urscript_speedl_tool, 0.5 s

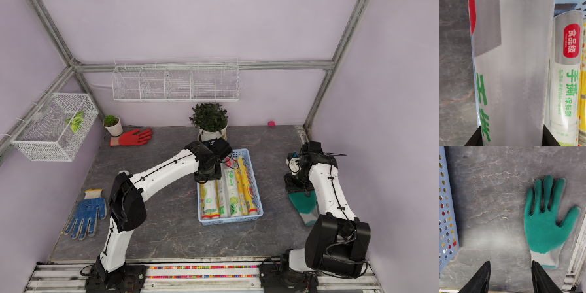R 289 738 394, -3 98 20, 99 1 11, 46. L -46 742 456, 0 94 33, 100 -3 8, 48. Camera 879, 0 77 63, 100 0 0

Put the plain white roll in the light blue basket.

speedl(in_tool([0.000, 0.000, 0.000, 0.00, 0.00, 0.00]), a=5) # right
rq_move(130) # right
speedl(in_tool([-0.026, 0.081, 0.035, 0.01, 0.01, 0.00]), a=5) # left
rq_move(240) # left
